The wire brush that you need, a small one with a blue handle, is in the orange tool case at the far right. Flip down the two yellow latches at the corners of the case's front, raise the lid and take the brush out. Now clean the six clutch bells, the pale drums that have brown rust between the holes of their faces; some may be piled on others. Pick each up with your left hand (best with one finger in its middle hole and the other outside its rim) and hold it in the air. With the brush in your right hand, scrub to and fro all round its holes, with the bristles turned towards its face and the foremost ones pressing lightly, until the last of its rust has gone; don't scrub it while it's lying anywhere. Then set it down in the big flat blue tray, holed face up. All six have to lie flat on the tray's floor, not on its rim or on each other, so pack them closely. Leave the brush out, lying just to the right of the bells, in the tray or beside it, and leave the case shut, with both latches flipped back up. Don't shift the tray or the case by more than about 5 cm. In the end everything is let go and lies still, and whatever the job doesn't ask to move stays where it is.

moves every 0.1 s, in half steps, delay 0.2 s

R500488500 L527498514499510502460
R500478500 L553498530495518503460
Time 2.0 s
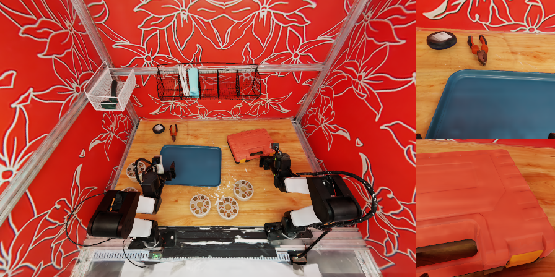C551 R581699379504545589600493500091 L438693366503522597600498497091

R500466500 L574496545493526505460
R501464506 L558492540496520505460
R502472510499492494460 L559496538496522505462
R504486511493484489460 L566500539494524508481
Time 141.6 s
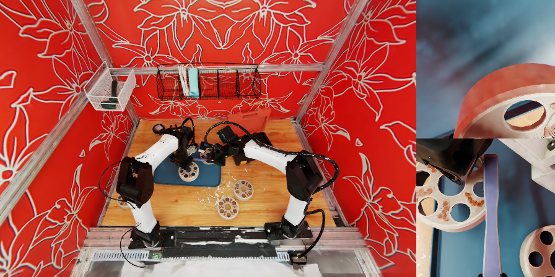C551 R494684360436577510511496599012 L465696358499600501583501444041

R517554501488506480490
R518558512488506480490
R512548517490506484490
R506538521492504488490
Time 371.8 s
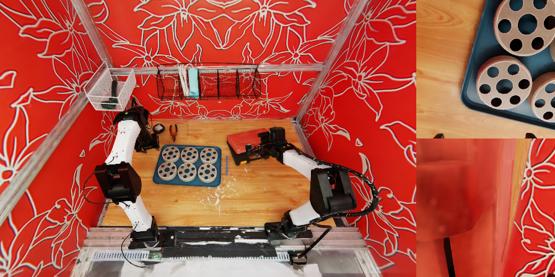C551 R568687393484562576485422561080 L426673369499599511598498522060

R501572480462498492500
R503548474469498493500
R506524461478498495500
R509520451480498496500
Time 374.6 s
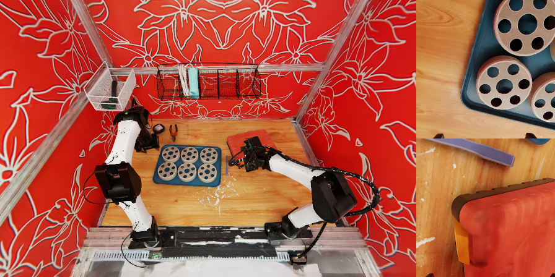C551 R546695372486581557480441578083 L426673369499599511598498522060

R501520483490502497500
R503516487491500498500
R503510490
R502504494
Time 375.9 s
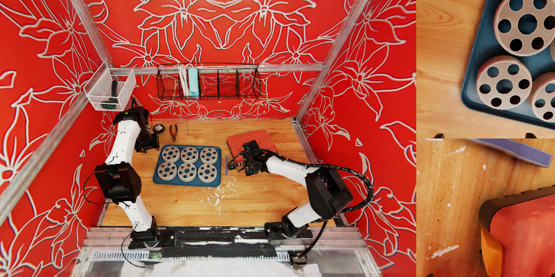C551 R547704368489585551480447583083 L426673369499599511598498522060

R494516516507502504500
R497518513506502502500
R507526498498502499495
R511532486491500495495
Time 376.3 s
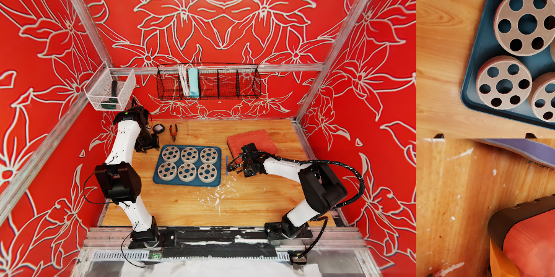C551 R546709369489585552481447583083 L426673369499599511598498522060

R514530480487500494500
R519540471481500492487
R521544465478500489487
R522548461473498488492
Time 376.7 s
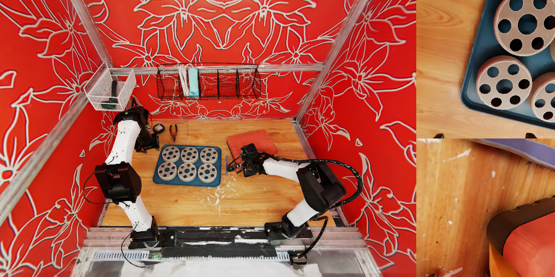C551 R546709370489584553481445582076 L426673369499599511598498522060

R524554452467498486487
R526558449466498485488
R529560446463498485483
R529564443462498484489
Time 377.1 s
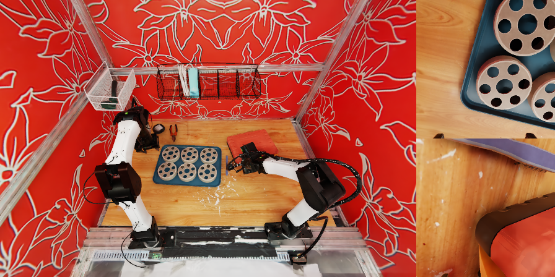C551 R545708372489583555482444581059 L426673369499599511598498522060

R529562443462496484483
R529564443462496484489
R529564443462496484483
R530566442462496484488
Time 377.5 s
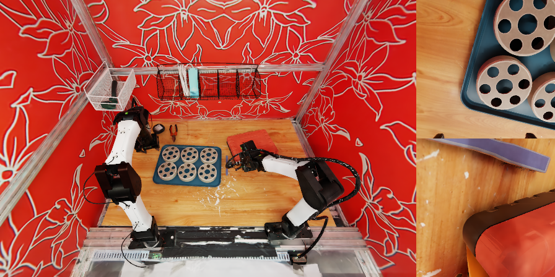C551 R545707374489583555483444581037 L426673369499599511598498522060

R530566442463496485483
R530570439463496485489
R531570437463496485492
R531572437463496485494
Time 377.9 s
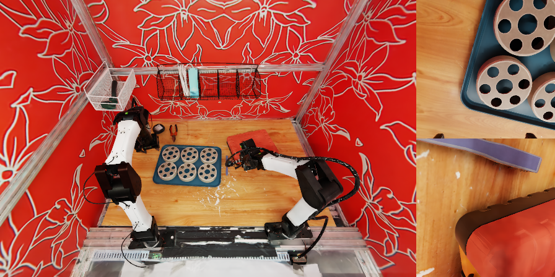C551 R545706375489583554482444581024 L426673369499599511598498522060

R531572437463496485494
R531572437463496485494
R530572439463496485505
R530572439463496485500
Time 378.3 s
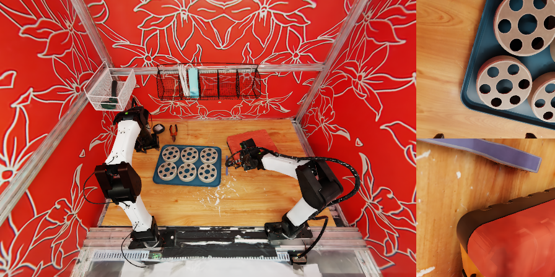C551 R545706375489583554482445581022 L426673369499599511598498522060

R530572439465496486500
R530572439465496486500
R523554457475496490518
R516536471485498493518
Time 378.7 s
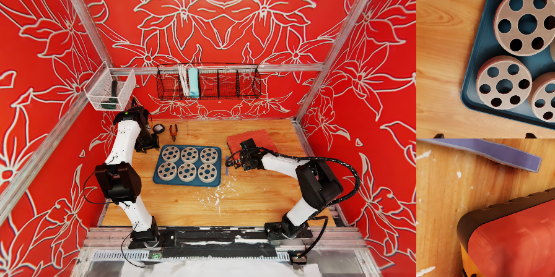C551 R545706375489583554482445582022 L426673369499599511598498522060

R508516491494498498512
R500496513507500501500
R501486508507500501516
R502476504506500502516
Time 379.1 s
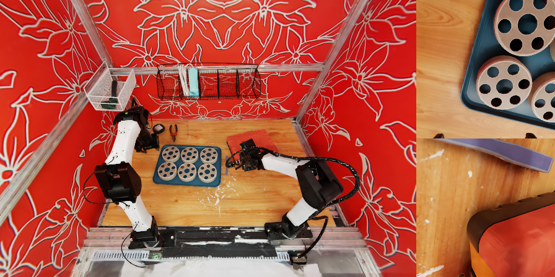C551 R545707373489585552482447583038 L426673369499599511598498522060

R532476505504500501538
R562474510504500501530
R587476514506498499516
R565484507503494500500
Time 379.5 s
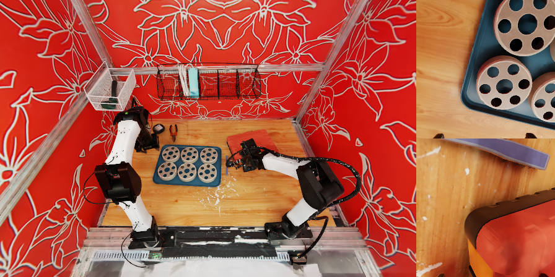C551 R549705375490584553484446583083 L426673369499599511598498522060

R556488502501490498500
R557488503501488498500
R571486504502488501500
R557488503503490500500
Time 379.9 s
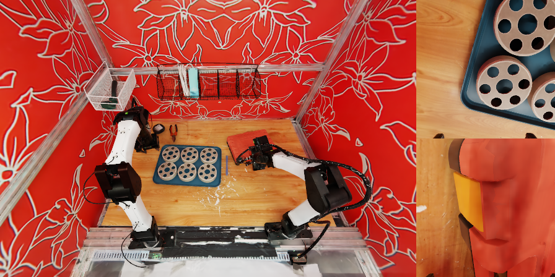C551 R561703377491584553485446583083 L426673369499599511598498522060

R553488502503488500500
R554488500503486500500
R570486503502488501500
R557486503503490500500
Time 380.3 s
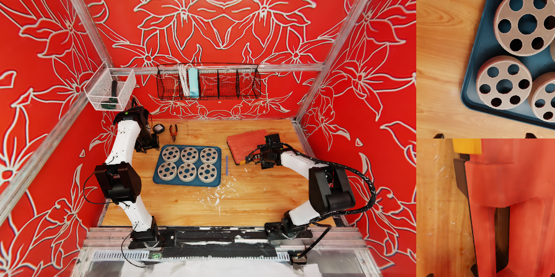C551 R571703378492584554486446583083 L426673369499599511598498522060

R547484505503488500500
R542480509504486501500
R547478513504488501500
R550478515506490499500
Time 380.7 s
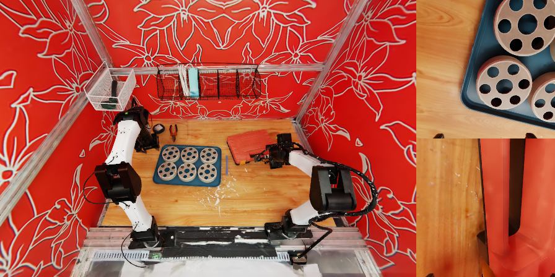C551 R582703378492585552486447584083 L426673369499599511598498522060

R533484514504488501500
R515500510502488501500
R506510508502490501500
R501514508503490500500
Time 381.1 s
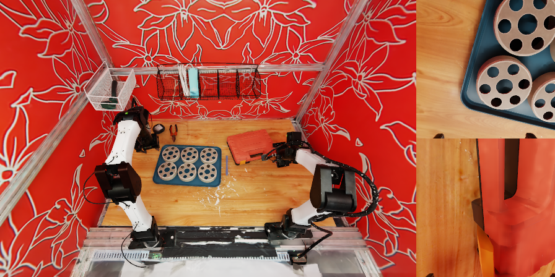C551 R590701379491584554485446583083 L426673369499599511598498522060

R502512510504492501500
R505514509504494501500
R505520507
R503522505
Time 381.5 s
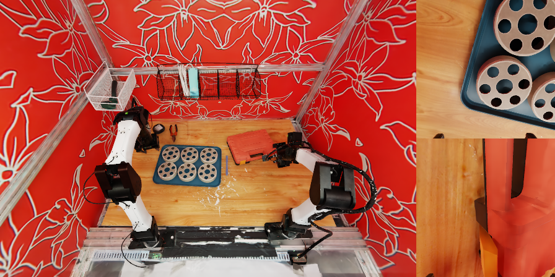C551 R591703380490584553484446582083 L426673369499599511598498522060

R502516504
R500508503
R500502503
R500502503
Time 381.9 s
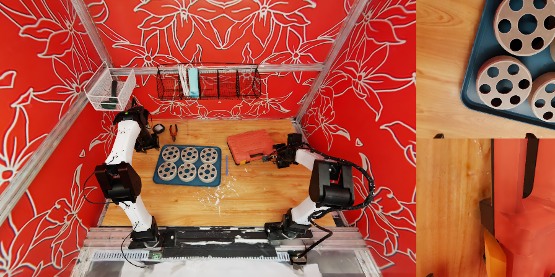C551 R592705380490584553484446583083 L426673369499599511598498522060

hold
hold
R499504502
R497504500
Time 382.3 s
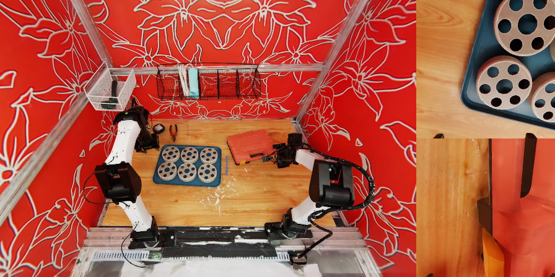C551 R592705380489584554483445582083 L426673369499599511598498522060

hold
hold
hold
hold
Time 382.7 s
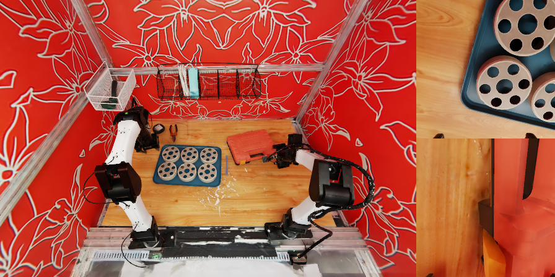C551 R592706380488583554482445581083 L426673369499599511598498522060

R502504507
R503510513498502499500
R503514513
R503510513
R503506513
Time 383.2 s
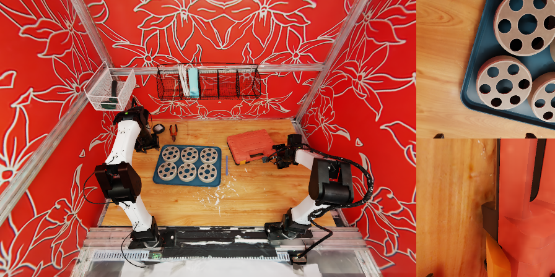C551 R592709381488585552482447583083 L426673369499599511598498522060

R502508510
R502520491494504498495
R501528477486504499495
R502530473483504499500
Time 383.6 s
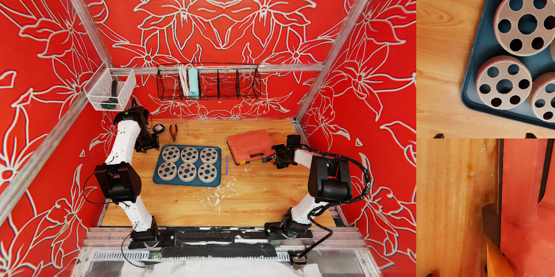C551 R592710382488584554482445582082 L426673369499599511598498522060

R502538463476506498487
R500544456470506499487
R501546452470506499492
R500554443463506498488
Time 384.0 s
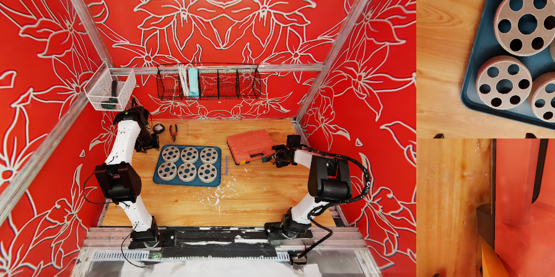C551 R592709383488583555482444581070 L426673369499599511598498522060

R498558439460506498488
R498560436457506498483
R498562433454508499488
R498562433454508499483
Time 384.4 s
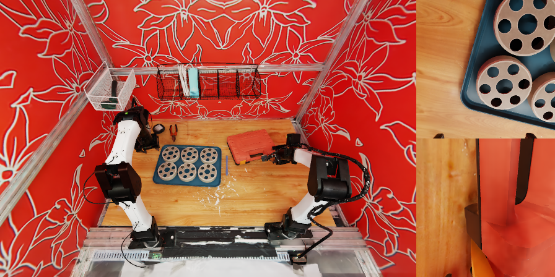C551 R591708385487582556481443580052 L426673369499599511598498522060

R499562435454508499488
R499564432456508497483
R499564435457508498486
R499566432457508498483
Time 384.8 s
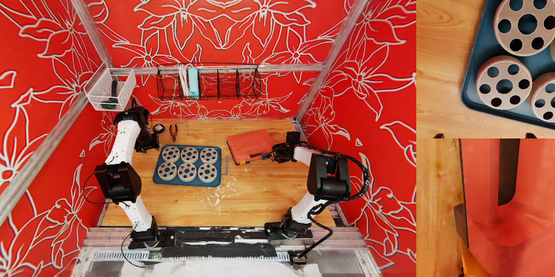C551 R591706386487582555481443580034 L426673369499599511598498522060

R499568432457508498488
R499570432458508497490
R499572432460508498494
R499572432460508498494
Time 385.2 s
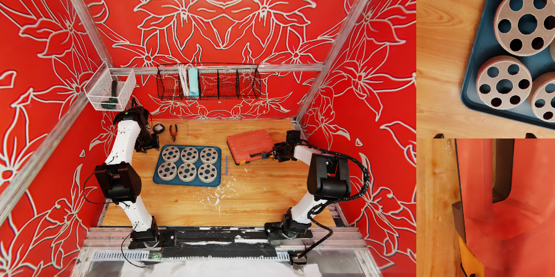C551 R591706387487583555481444581023 L426673369499599511598498522060

R498572433460508498494
R498572433460508498504
R499572432460508498500
R499572432460508498500
R499572432460508498500
R499554450470508499517
R498536467480506499517
R500516487491506498512
R499496507503504500500
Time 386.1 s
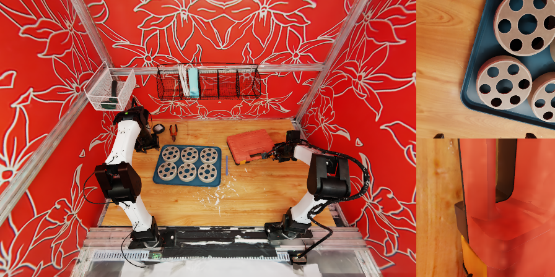C551 R592707386488584553482446582038 L426673369499599511598498522060

R499486504503504500516
R500476500503504500516
R481438492494504498509
R462398489485504496500
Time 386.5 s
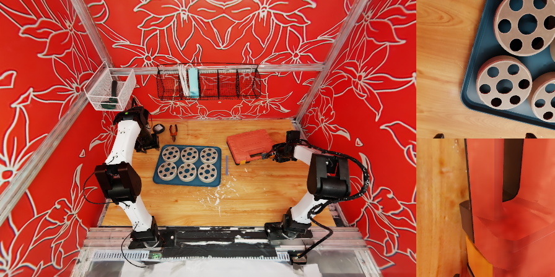C551 R592707386488584553482446582054 L426673369499599511598498522060

R430370491481504495500
R409368487479506493500
R401394465471508494500
R404414452464512494500
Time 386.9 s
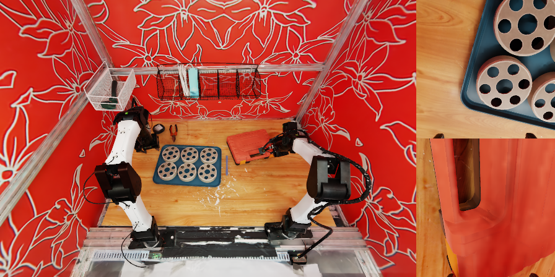C551 R584693388488586550479449583054 L426673369499599511598498522060

R410420452462514492500
R412426456462516489500
R449458455468514489500
R486486457475514490500
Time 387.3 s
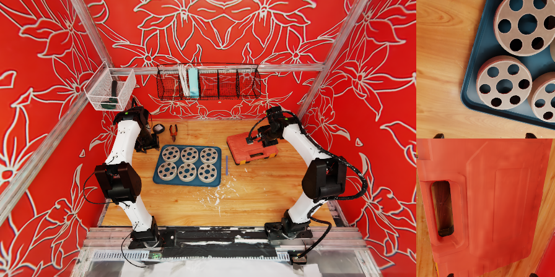C551 R562674388488591540476458588054 L426673369499599511598498522060

R517506460481514492500
R522504474488512493500
R516500487494510495500
R513498490497508495500
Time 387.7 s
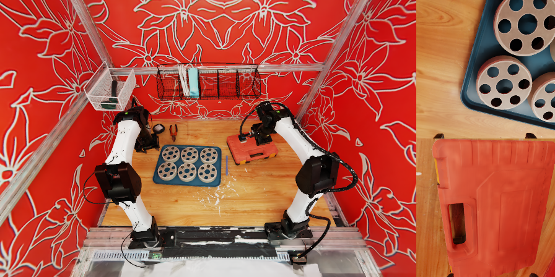C551 R558672384491594533477466591054 L426673369499599511598498522060

R509496495498506496500
R507494498
R502494501
R500492503
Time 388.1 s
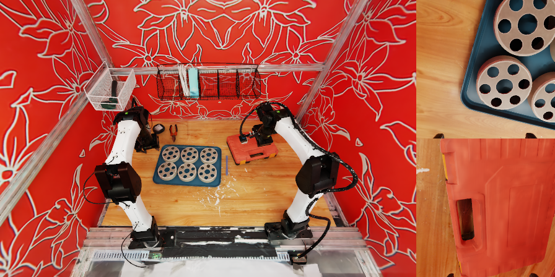C551 R560673382494595530480469593054 L426673369499599511598498522060

R499492504
R497496503
hold
hold
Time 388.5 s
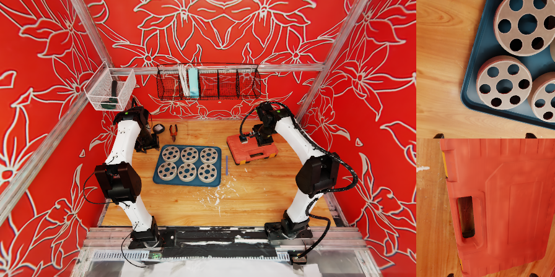C551 R560672382495595531480469593054 L426673369499599511598498522060

hold
hold
hold
hold
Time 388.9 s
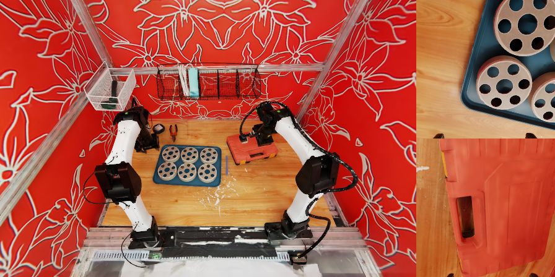C551 R560672382495595531480469593054 L426673369499599511598498522060

hold
hold
hold
hold
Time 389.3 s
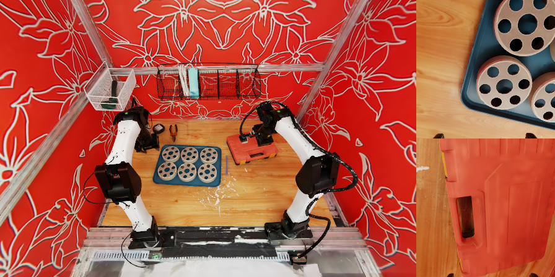C551 R560672382495595531480469593054 L426673369499599511598498522060

hold
hold
hold
hold
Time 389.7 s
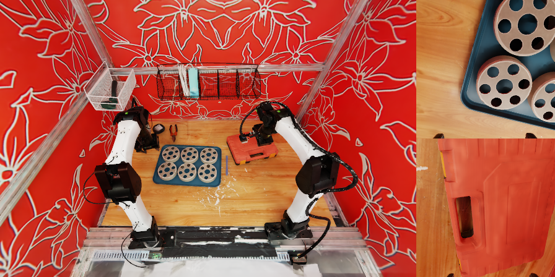C551 R560672382495595531480468593054 L426673369499599511598498522060

done
